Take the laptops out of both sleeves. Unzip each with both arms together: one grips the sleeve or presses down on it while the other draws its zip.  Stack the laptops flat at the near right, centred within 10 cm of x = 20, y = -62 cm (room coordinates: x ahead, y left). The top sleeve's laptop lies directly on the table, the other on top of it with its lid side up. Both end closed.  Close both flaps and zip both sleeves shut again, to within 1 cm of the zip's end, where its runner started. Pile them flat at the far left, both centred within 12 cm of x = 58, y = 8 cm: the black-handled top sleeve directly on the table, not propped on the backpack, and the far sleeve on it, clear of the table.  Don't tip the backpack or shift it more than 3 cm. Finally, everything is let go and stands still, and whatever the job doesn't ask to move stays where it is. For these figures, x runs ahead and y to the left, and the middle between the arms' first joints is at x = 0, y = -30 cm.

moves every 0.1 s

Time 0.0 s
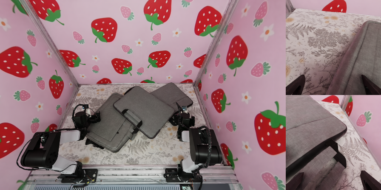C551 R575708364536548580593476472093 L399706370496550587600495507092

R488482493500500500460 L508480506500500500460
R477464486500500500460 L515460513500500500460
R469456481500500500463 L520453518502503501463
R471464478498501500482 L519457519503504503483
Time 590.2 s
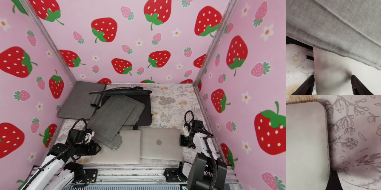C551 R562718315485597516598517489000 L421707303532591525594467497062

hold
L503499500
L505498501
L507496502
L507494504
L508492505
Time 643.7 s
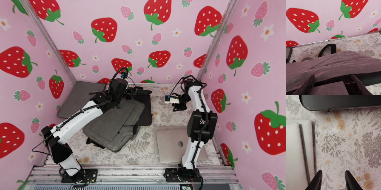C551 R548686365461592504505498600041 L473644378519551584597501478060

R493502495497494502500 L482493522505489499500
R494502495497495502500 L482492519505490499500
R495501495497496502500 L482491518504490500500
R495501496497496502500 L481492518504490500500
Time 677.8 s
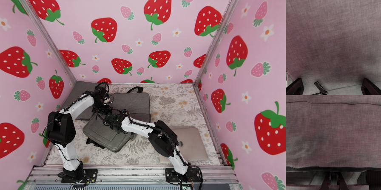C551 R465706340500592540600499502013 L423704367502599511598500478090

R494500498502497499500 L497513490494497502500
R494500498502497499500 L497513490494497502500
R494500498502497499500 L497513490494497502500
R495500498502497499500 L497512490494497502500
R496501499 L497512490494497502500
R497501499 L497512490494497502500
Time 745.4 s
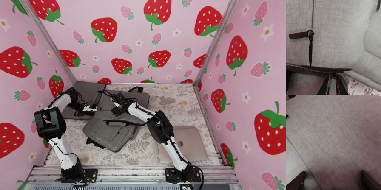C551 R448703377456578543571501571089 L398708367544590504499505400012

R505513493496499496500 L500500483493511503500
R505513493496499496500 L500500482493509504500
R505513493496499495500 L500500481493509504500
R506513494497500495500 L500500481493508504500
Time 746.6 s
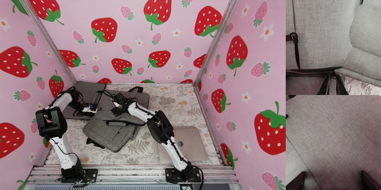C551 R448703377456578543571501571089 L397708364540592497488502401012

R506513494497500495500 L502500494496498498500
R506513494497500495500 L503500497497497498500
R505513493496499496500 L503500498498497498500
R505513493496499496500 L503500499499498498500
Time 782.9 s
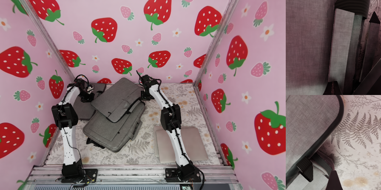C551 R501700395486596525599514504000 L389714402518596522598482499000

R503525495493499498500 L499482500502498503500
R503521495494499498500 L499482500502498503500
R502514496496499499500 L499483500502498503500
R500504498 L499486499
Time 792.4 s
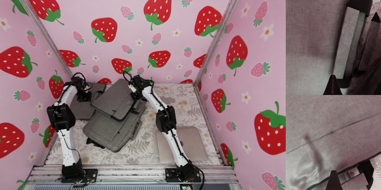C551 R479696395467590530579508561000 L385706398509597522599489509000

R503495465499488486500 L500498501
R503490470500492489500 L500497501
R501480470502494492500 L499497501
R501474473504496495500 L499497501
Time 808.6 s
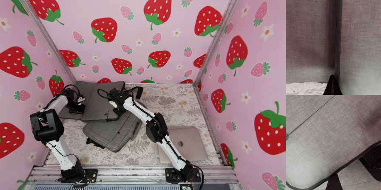C551 R453697365475594523562497578000 L377710370510599513599490500000

R460529497501504508500 L464504512499490502500
R459526498503504508500 L463504511498490502500
R460526500504504508500 L464505509497490502500
R462529501504505507500 L466506507496490502500
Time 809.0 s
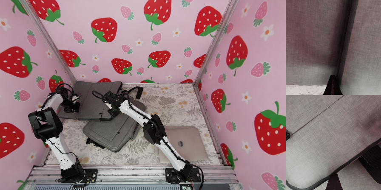C551 R442697365467590529565499576000 L367709374508598515599490509000

R466532502503505506500 L470507504496490502500
R472532502503504504500 L476507501495491502500
R477530502502504503500 L480507499495493502500
R481528503502503502500 L482510497494494501500
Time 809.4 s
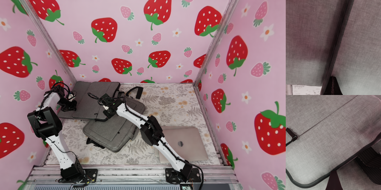C551 R431697365457583536566502575000 L363707376511598516598487514000

R488530502501504499500 L479513497493494503500
R506538503498506493500 L469515499495493507500
R518545507496507489500 L465514500496493509500
R522548508495508487500 L463514501497492510500
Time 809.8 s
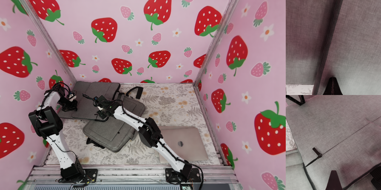C551 R421693364447575540564505577000 L365707376515598513597483516000

R523551507495508486500 L461514502497492511500
R524553505494508485500 L459514503497492511500
R526552504494507484500 L460514503498493512500
R528551504494507483500 L460514502498493512500
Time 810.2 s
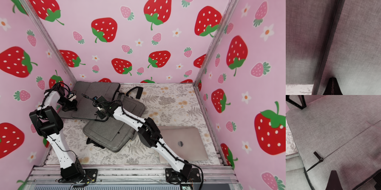C551 R419693365445573541565506576000 L365708376517598511597481517000

R530551504494507483500 L460514502499494513500
R531551505493507483500 L460514502499494513500
R531551505493507483500 L460514502499494513500
R531549503493507483500 L462514501498494513500
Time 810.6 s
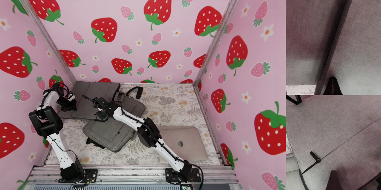C551 R420698365448575541566505575000 L362708376517598512596481520000

R527538499494505485500 L468513500498496513500
R524524498495504488500 L475512499497498512500
R523523496494503489500 L481510497497499511500
R521523495494502489500 L485509496496499508500
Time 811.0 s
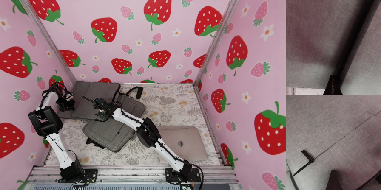C551 R421700366452577543568502573000 L357709378511598514597486522000

R519521494494501490500 L491507494496499506500
R516519494495500492500 L499495496
R513517494495500493500 L503487499
R511516494496500494500 L503487499
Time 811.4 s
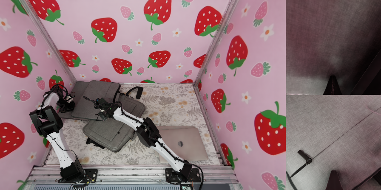C551 R423702367454578542569502572000 L354714377507599510597491523000

R511515494496500494500 L503487499
R510515494496500494500 L503488500
R510514494496500494500 L503488501
R510514494496500494500 L503489502
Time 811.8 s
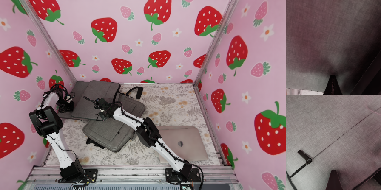C551 R423702367454578542569502572000 L353713376504599510597494524000

R510514494496500494500 L503492502
R510514494496500494500 L503497501
R510514494496500494500 L503500501
R510514494496500494500 L503501501
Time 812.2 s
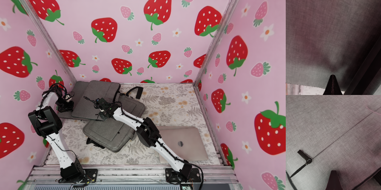C551 R423702367454578542569502572000 L354711376504599511597494524000

R510514494496500494500 L502501501
R510514494496500494500 L501501501
R510514494496500494500
R510514494496500494500
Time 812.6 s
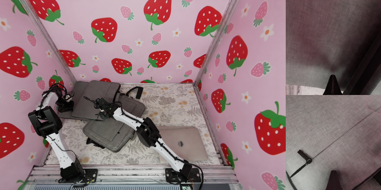C551 R423702367454578542569502572000 L354711376505599511597493523000

R510514494496500494500
R510514494496500494500
R511510494496500494540 L498493501
R511506494496500494540 L496486501
R509503492495499495540 L496478501
R501499485495497496531 L497477501
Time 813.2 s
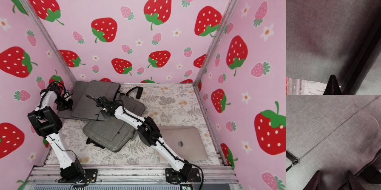C551 R428701370459580545573499569054 L353706377504599513597493523000

R498496484495496497523 L502477500
R494493483496495499508 L505477500497501499500
R489489484497494501500 L510479502497501498500
R487485486499494503500 L513485503496500498500
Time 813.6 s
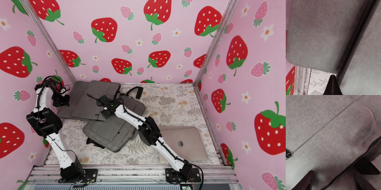C551 R431701369464583542573498568069 L353693379503599516597494523000

R496476485499494504500 L527499506496500497500
R505466483500494505500 L538509510496500497500
R512459481500494505500 L540513512498500497500
R517453481501496506500 L541511513500499498500
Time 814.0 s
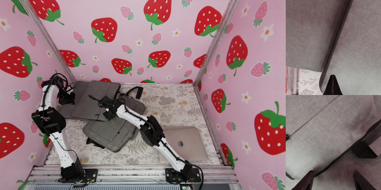C551 R439702364469588537572497569069 L365694381505599513597492521000

R518447487503498509500 L537506516504497499500
R513439492506499513500 L534498518507497501500
R507424498510501517500 L534491520510497502500
R491423504512500520500 L522489517509497502500
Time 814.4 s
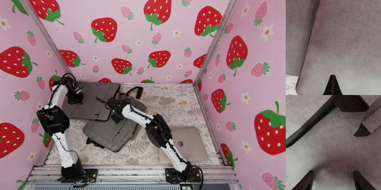C551 R453703358479593531574495567069 L376696384507599514597490522000

R479430507513498521500 L509491512507497502500
R486437506512500519500 L512495513506497502500
R496441502510502517500 L519497513506497502500
R506434502511505517500 L530497514506497502500
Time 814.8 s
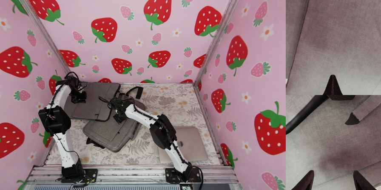C551 R460699356480593530576495565069 L383696387507598518597489523000

R510426504512506519500 L539494516507498502500
R510426504512506518500 L537493516508498503500
R512431503512506517500 L535494516507496503500
R514438503511507516500 L533495515506495504500
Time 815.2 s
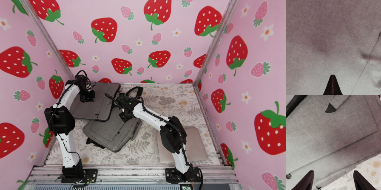C551 R472691353482593533581495558069 L398695390507597521597488522000

R515443501511506515500 L531496515506495504500
R516443502511506515500 L533497516506495504500
R516443503512506515500 L533498517506495504500
R515445503512506515500 L531499518506495504500
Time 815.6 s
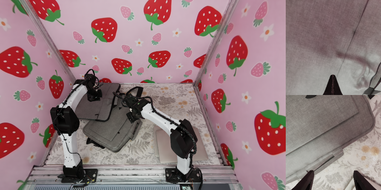C551 R485687350486593533586495551069 L411694392505597525597489523000

R517447503512506514500 L533503518505495504500
R518449503512506514500 L534509517503494504500
R518451504512505513500 L532515516502494504500
R519453504512505513500 L533517514501494505500
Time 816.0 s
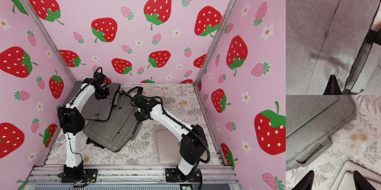C551 R498683348490594533590495543069 L424693396504596529596488525000

R520454504512505513500 L533517511501494505500
R519456504512504512500 L532515511501495505500
R520457504512504512500 L533516509501495505500
R519459504513503512500 L532516508501495505500
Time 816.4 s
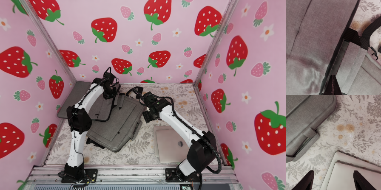C551 R512680345494594532594494534069 L438694398503595532596489526000

R517462504513502512500 L529518506500495505500
R505463507513499512500 L518517504499495505500
R499464509513498512500 L505516503499495505500
R496466510514497512500 L495514502498496505500
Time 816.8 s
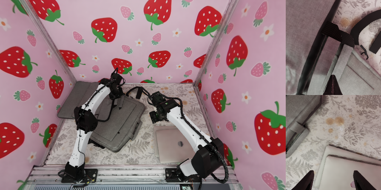C551 R521679343497595531596494528069 L446695398502595532595489528000

R497467510514497511500 L493513503499497505500
R495466510515497511500 L493513505499498505500
R492465512515497512500 L493513505499498505500
R490466513515497512500 L494514505499498505500
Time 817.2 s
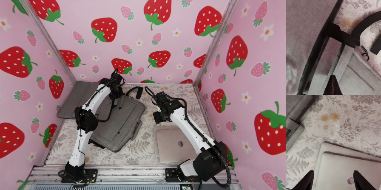C551 R526678342498595530596494526069 L446695399500595532595490529000

R490467514515496511500 L494513503499498504500
R489467514516496511500 L496508502
R489467514516496511500 L498502501
R488467514516496511500
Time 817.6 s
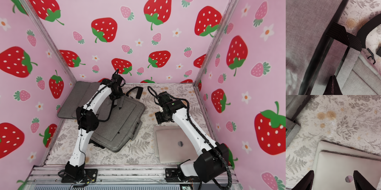C551 R529678341499596529597494525069 L445698399497595531595494530000

R486467515516496511500
R483467516516496511500
R482468516517496511500
R481467516517496511500
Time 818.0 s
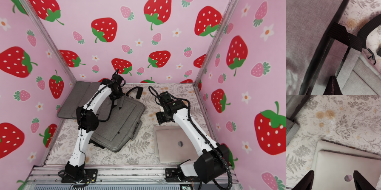C551 R530678341499596529597494525069 L444698399496595531595494530000

R481467517517496511500
R480466518517496511500
R482469518516496510500
R485474519514497508500
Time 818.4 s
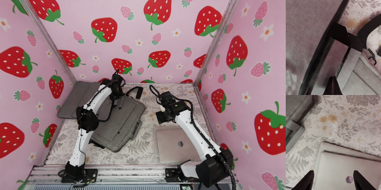C551 R529675341495594534597497525069 L445698399496595531595494530000

R487481518511498506500
R491488514508499504500
R494494509505499502500
R497497505
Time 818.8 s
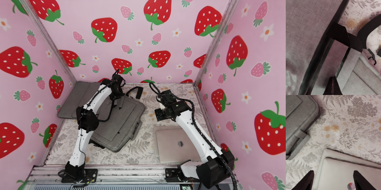C551 R526670345489590542596499527069 L445698399496595531595494530000

R499499502
hold
hold
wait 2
L499506496
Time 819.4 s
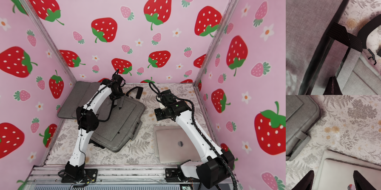C551 R526670345489590543596499527069 L445699399496595531595494530000

L498512491498500499500
L497514491
L498502498502500497500
L497492505505500496500
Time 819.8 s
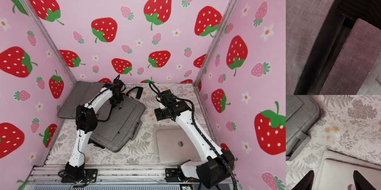C551 R526670345489590543596499527069 L443709395494597524595498531000

L495493507505500497500
L490495507504500498500
L486496507503500498500
L480496508
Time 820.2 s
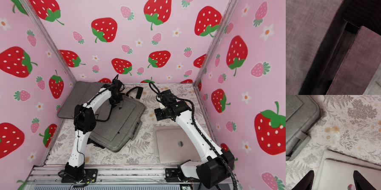C551 R526670345489590543596499527069 L442709396497596527595494531000

L475496507
L471496507
L469496505
L467496504
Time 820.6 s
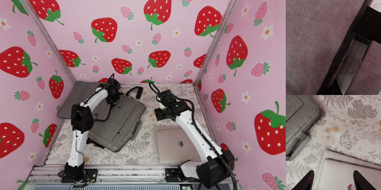C551 R526670345489590543596499527069 L436709398499596528594492532000

L465496504
L466497503500502503500
L469497502500502503500
L473497501500502503500
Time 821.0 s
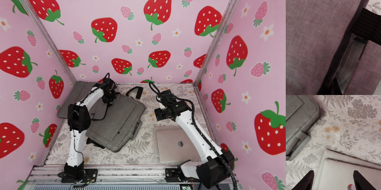C551 R526670345489590543596499527069 L429709400499596529595491531000

L479497500499501503500
L481498499
L481498499
L481498499
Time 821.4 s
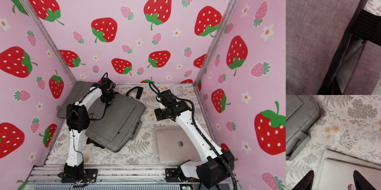C551 R526670345489590542596499527069 L425709401499596529595492531000

L481498499
L481499499
L483499499
L486499498
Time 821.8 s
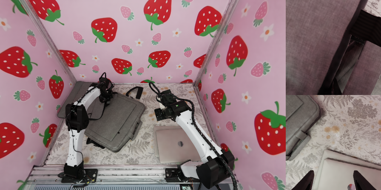C551 R526670345489590542596499527069 L422709401499596529595492531000

L488499498
L491499498
L492498498
L491498498
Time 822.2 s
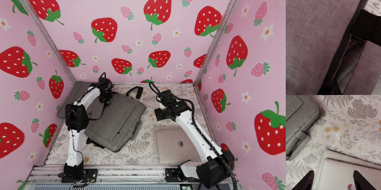C551 R526670345489590542596499527069 L422709401498596529595492531000

L492498498
L492498498
L494498498
L496498498
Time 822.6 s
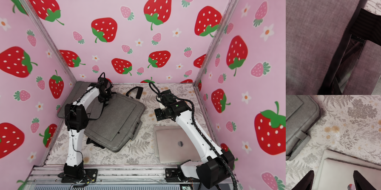C551 R526670345489590542596499527069 L420709401498596528595493531000

L498498498
L499497499
L500497499
L500497500
